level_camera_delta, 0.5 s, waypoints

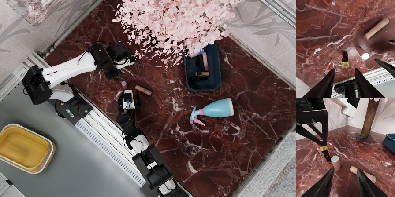R -73 1254 225, 1 29 96, 100 -3 0, 56. L -145 1219 317, 9 100 3, 37 -1 -93, 47. Camera 1336, 1 99 16, 100 -1 0

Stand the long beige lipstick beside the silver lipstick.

R619480388465534501499 L609521440500578535499
